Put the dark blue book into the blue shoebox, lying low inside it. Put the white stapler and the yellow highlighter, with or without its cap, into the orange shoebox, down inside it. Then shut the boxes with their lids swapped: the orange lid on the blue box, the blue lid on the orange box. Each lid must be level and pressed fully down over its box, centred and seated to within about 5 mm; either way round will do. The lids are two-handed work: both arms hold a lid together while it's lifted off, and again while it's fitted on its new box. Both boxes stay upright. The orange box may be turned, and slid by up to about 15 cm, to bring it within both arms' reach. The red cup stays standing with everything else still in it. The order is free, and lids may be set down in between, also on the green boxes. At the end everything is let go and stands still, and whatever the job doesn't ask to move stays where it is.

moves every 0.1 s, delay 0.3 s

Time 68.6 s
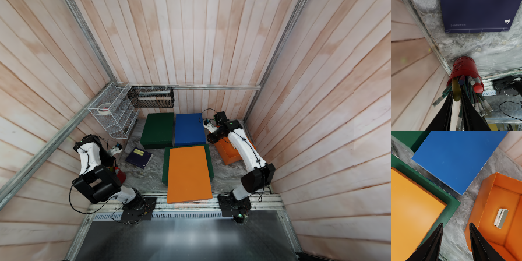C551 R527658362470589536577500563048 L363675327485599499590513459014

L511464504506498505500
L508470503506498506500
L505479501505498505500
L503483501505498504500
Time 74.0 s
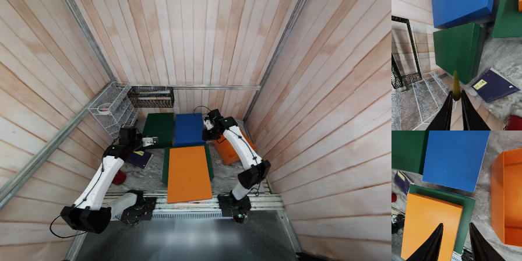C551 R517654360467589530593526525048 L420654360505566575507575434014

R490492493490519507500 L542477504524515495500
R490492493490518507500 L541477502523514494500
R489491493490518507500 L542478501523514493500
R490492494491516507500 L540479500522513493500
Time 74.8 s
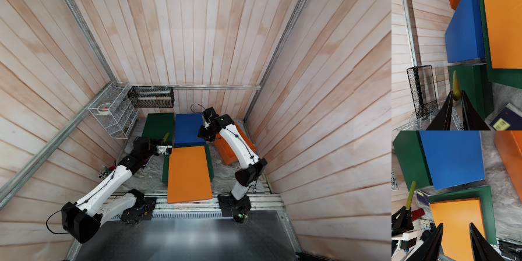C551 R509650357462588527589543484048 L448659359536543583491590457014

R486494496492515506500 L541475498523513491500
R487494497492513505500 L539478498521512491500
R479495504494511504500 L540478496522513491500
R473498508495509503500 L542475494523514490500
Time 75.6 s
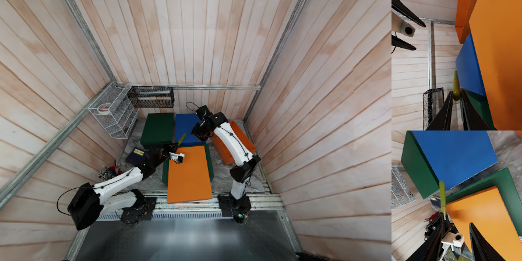C551 R497647358457587524576550458048 L475663354562520576490598483014

R485509511502502499500 L509476496512504493500
R489511510503502499500 L504478496510503494500
R491511509503502499500 L502480497508502495500
R492513509503502499500 L501483497507502495500
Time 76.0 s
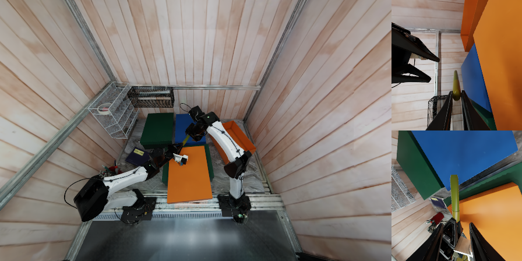C551 R490651360457588521575548455048 L480661354567511574494599491014

R493512509503502499500 L501485497506502496500
R494511508503502498500 L501485497506502496500
R495508507503501499500 L501486498506501496500
R495508507503501499500 L500488498505501497500
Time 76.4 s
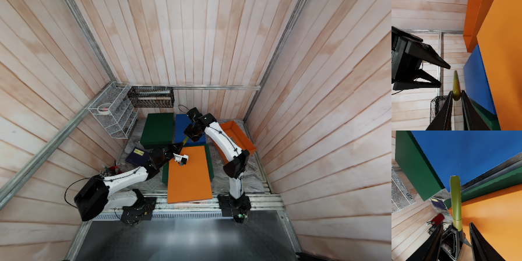C551 R488655361456587522575549455048 L480660354567508574495600493014

R496510507502501498500 L500491499503500498500
R496509506502501498500 L500495499
R496507506502501498500 L499497499
R497506504502501498500 L499498500
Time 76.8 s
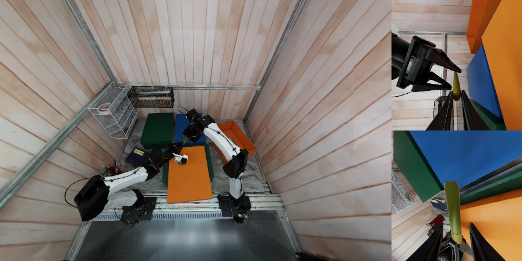C551 R486658363456587522574549455048 L480657353568503573498600498014

R499505504502501498500
R500504503502501498495
R500503503502502498495
R500502503502501498490
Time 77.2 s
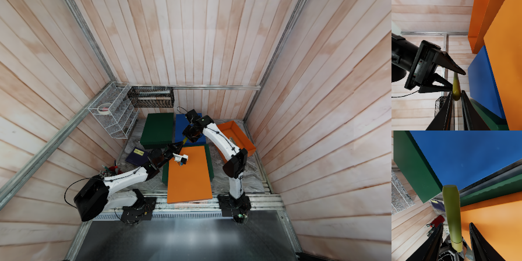C551 R485659363456587523574550455048 L480656353568502573498600499014

R500501502502501498490
R501501502501501498490
R501501501501501499490
R501501501500501499490
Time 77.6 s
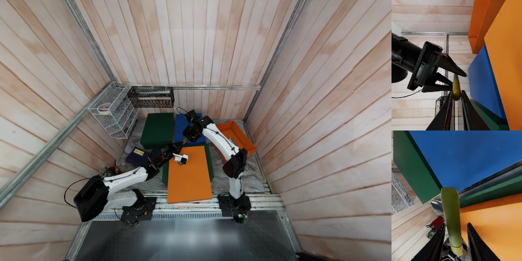C551 R485659364457587524574549455038 L480656353568502573498600499014

R500500500500500500490
R500500500500500500490
R500500499499500500490
R500500499499500500491
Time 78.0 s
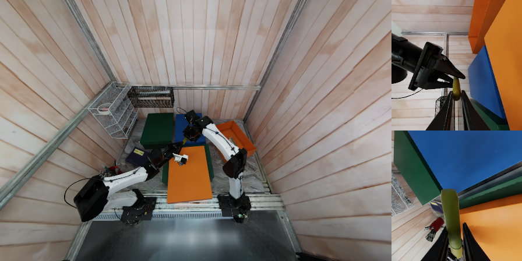C551 R485660364458587525575549455021 L480656353568502573498600499014

R500500499500500500493
R500500499500500500495
R500499499500500500495
R499499500500500501495
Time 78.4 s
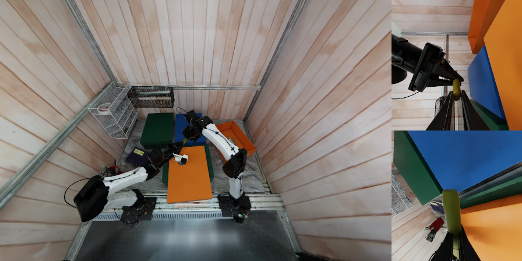C551 R485660364458587525575549455007 L480656353569503573498600498014

R499499500500500501495
R499499500500500501495
R499499500500500501505
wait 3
L500500500500500500514
L500500500500500500509
hold
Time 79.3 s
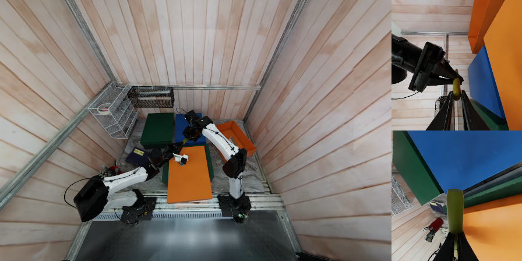C551 R486660364459588525575548455006 L480656353568502573498600498014

hold
hold
hold
hold
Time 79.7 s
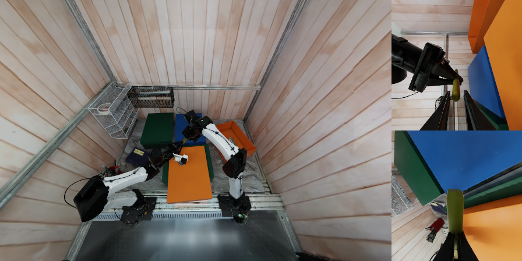C551 R485660365458587526574549454006 L480656353568502573498600498023

L500500499500500500512
L499500498500500500512
L494500493500500500507
L489500488
R508500501501497498500 L482503484498499499500
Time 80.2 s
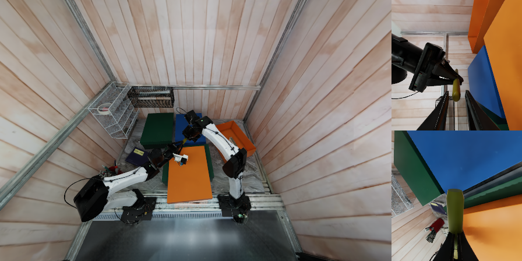C551 R485660365458587526574549454006 L480656353568502573498600498031

R515501502502495496500 L479508484496498498500
R529502505503491493500 L482512495492496495508
R541502507505489491500 L484514507489494492508
R540499506505489492500 L488515513488493492500
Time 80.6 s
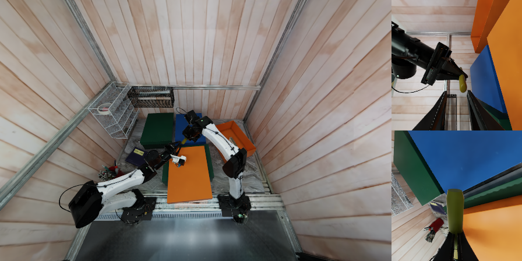C551 R485660365458587525576549456006 L477653349568499573501600501034

R542496504506487491500 L488515518487492491500
R542493503508485491500 L489513520486491489500
R542494503507485491500 L489510522487491488500
R546496504507485490500 L489504523488490485508
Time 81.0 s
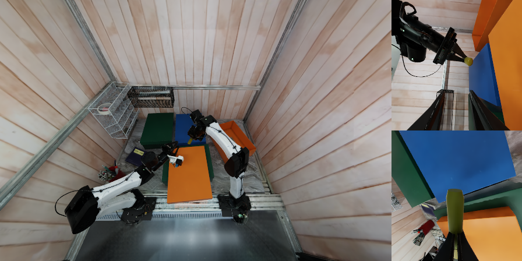C551 R497664368464590524584542465006 L473654350565499576508599494042

R547496505508484489500 L489498525489490484508
R544498503507484489500 L489494524491490484500
R545498504508484489500 L489492525491490483505
R546498505508484489500 L489494524491489483505
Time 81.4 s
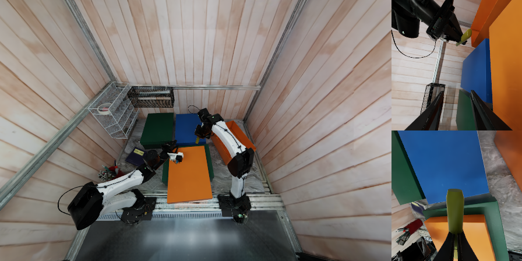C551 R508664370468592524590537478006 L470658355559505581516597482047

R545499505508485489500 L489495524491490483500
R546501507508486490500 L489496523491490484500
R545503507507486491500 L489497524490490484500
R546505509508486491500 L489498524490489484500
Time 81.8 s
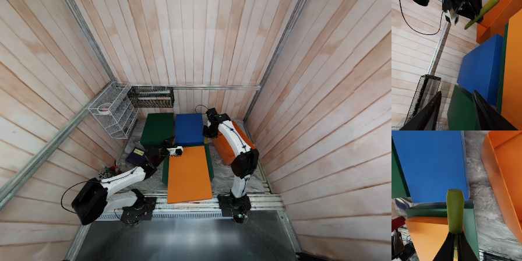C551 R523666372474593525596528495006 L467658362551506586532591475054

R532500507507490494500 L491501518492492488500
R531500507508490494500 L491505517491492489508
R533500509508490494500 L490506518490492489508
R540504510508489493500 L490504522489491488500
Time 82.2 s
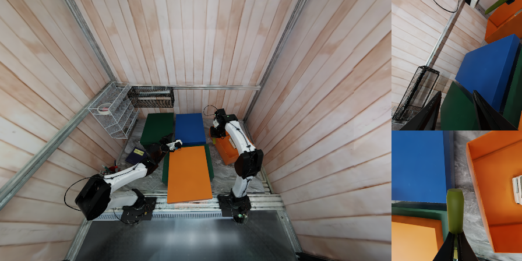C551 R536670374479594525598521505006 L465656368545506589545585472054

R533501509507492495500 L491504518491492490500
R533502509508491494500 L491505518491492490500
R533502510508490494500 L490507519490492489500
R539504511508489493500 L489507522489491488500
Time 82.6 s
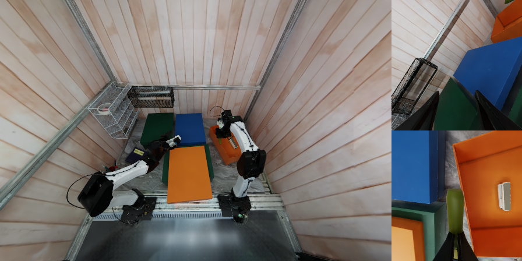C551 R546673376482595527598515514006 L463656372539509592555578469061

R533501510507492495500 L491506518491492490500
R530507509505492495500 L491507518490491489508
R528515508503491494500 L489508521488490487508
R525518507502492494500 L489507522488490487505
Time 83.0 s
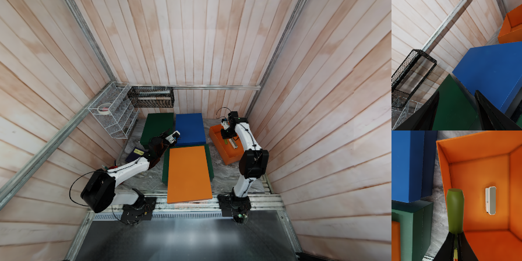C551 R557676378485594529597508523006 L461656377534513593564569467061

R520529506498494495500 L487508524487489486505
R514539506494496495500 L487510523486489486505
R509541505492497495500 L488511521487490487500
R507545503490499495500 L488512521487490487500
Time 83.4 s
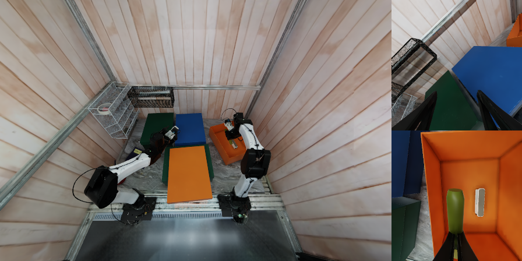C551 R566680379488594531595502531006 L459656383527518594575557467071

R505544501490500495500 L488513521486490486500
R504540501491501495500 L489512521487490487500
R504543500491501496500 L491514521486489485500
R502545499491501496500 L493517521484487484500
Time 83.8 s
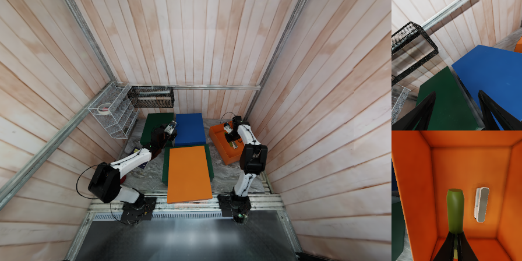C551 R568693380491597522594501533006 L457656390522525594584544469073

R500542499494501497500 L497520521483486482500
R500539499496501498500 L498523520482485481500
R500529500 L499526517481484481500
R500521503 L500527516481484480500
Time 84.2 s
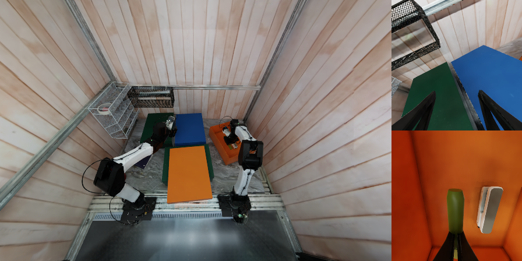C551 R569704380494599515594500533006 L456657396518532593592529472073

R500513503499501499514 L501527515481484480500
R500510501498501500514 L502527514481484481500
R500507498498501500522 L502527514480484481500
R500505498497501500513 L502528514480484481500
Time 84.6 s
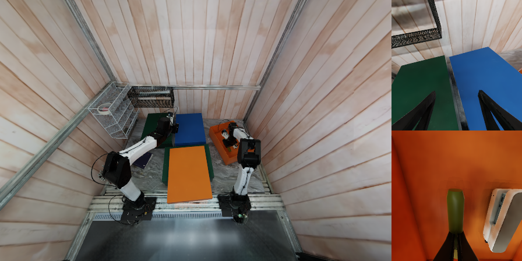C551 R569712380495599514594500533008 L458660402513543589598508482073

R499497497498501500507 L502529513480484481500
R499489497 L502531512479485481500
R499474498501501501500 L501531511480486482500
R499459499505501502500 L500531509481487484500
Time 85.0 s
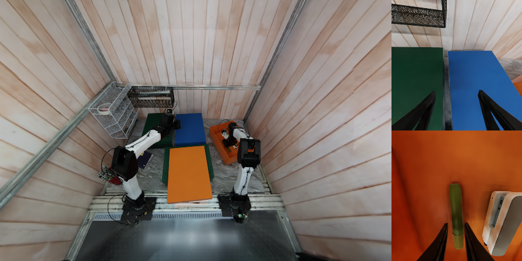C551 R569712380495599515594499533031 L461664408511555583599484498073

R499455499506501503500 L499529506483489487500
R499446500509501504500 L499530506486492490500
R497444501511501506500 L498530507488493493500
R496444500512501507500 L498531509489494494500
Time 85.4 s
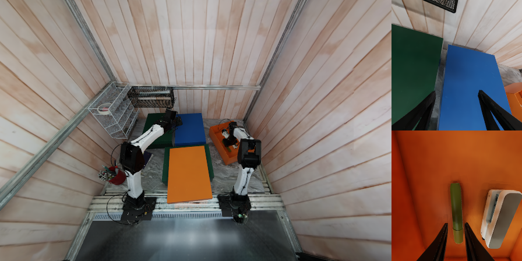C551 R569708380495599516594499533031 L462667412511564576595470511073

R498458499508501506500 L498526507491496496500
R491461505509503507517 L497524506493497498500
R483462510509504509517 L496523505495498499500
R481464510509505509509 L496520506496498500500
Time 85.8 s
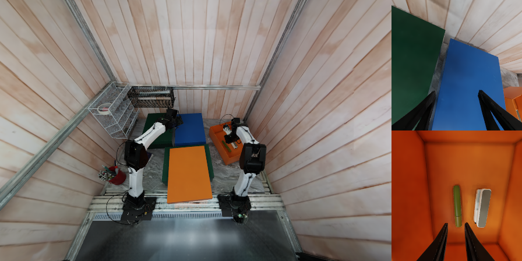C551 R568692381492596528594498533031 L463672415512569571591463520073

R473464516510507510513 L496518506497498500500
R464468520509509511513 L497515505497499500500
R459471525510510512507 L497512505
R470477521508509510500 L497511505
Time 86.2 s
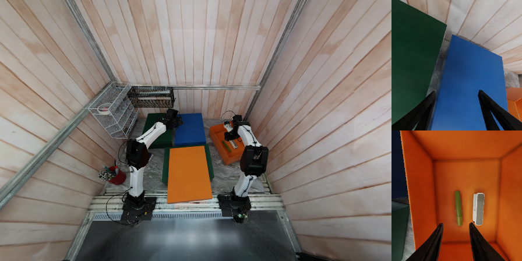C551 R566686383489594533595500531051 L463675416512571569590463522073

R472481523507510510514 L496512504
R470483526507511511514 L496512503
R463482531508512512507 L498508501
R469489526506509510500 L500504500
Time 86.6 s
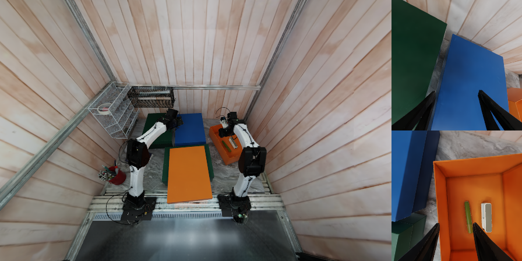C551 R555680388485590541597505526063 L463676416512571569590463522073

R471490526505510509513
R471489528506512510513
R466486533507513510507
R472488527506510508500
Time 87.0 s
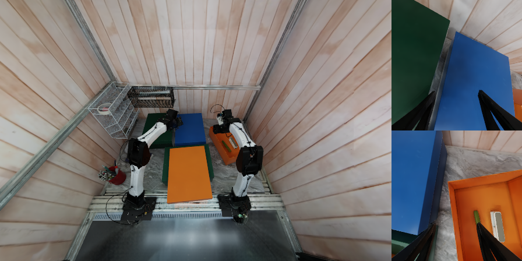C551 R545676395480585548598512519079 L462679417512573568590464524073

R472489528507511509500
R473490530507513509500
R470490533508514510500
R464495536509514511500
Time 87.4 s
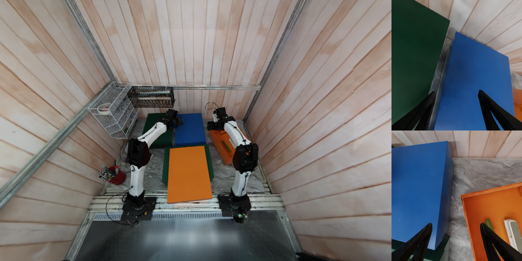C551 R534673401477581554597519513086 L462679417512573568590464524073

R467500535510514511500
R475502532509513510500
R480503530509512510500
R484502527508511509500
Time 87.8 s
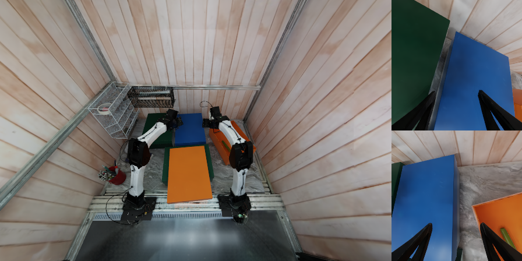C551 R525673408476577560597525506086 L462679417512573568590464524073

R486503524508510508500
R488506521506509506500
R490507518505507505500
R493508515504506504500
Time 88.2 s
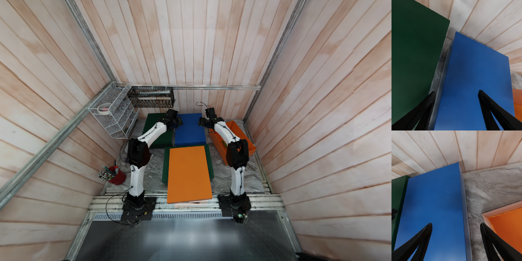C551 R519674414476571566595532500086 L462679417512573568590464524073

R494507513503506504500
R493507512503506503500
R492509512503505503500
R492510512503505503500
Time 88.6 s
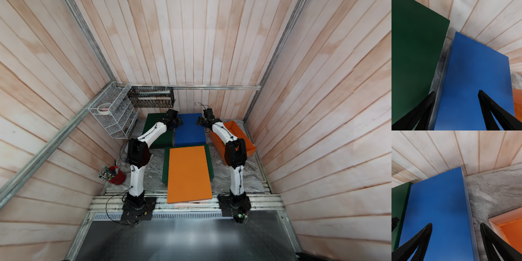C551 R516675417476567570593536497086 L462679417512573568590464524073

R494508511502504503500
R497507509502504502500
R499506507501503501500
R499505507501503501500
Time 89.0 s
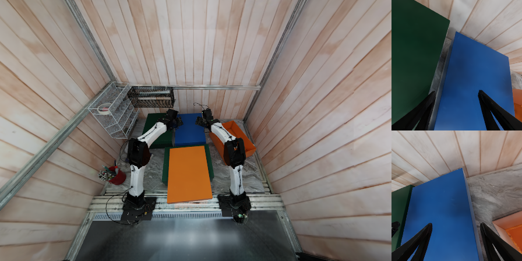C551 R514676419477565572592538495086 L462679417512573568590464524073

R499505506501503501500
R499505506501503501500
R499504505
R499503503
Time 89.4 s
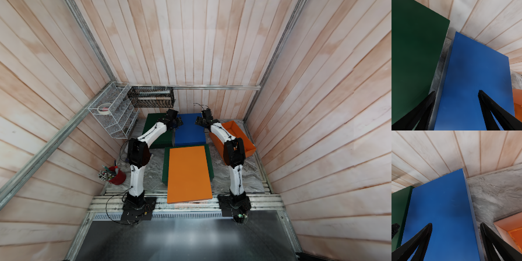C551 R514677420477565572592539495086 L462679417512573568590464524073

R499500502
R500498501
hold
hold
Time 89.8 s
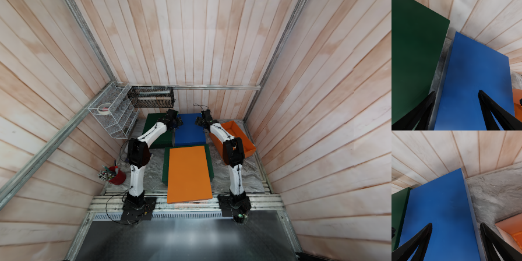C551 R514678421478565573592539493086 L462679417512573568590464524073

hold
R497503499 L502502500
R494507499 L504506500
R493513499 L504512501
R493520498 L504517501
R496523498 L505520501
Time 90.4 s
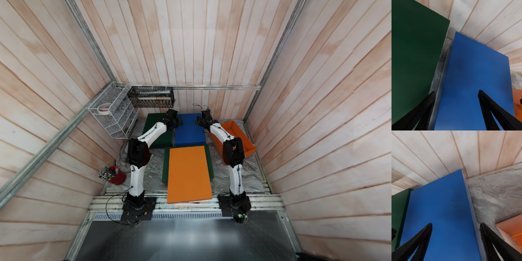C551 R513678421478564574592539493086 L462679417512573568590463524073

R498517499 L505516501
R500512500 L505514502
R500508501 L505515502
R500510500 L505517501
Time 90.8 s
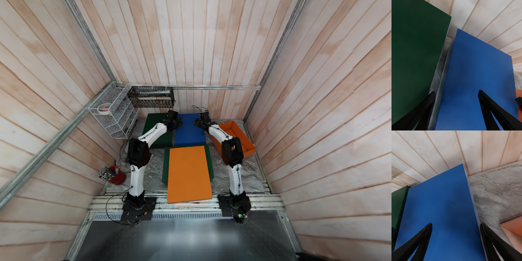C551 R511683420478565573592539493086 L462682417512573567590463524073

R500511500 L505519501
R500510500 L505516501
R501511499 L504516501
R501511499 L503515501
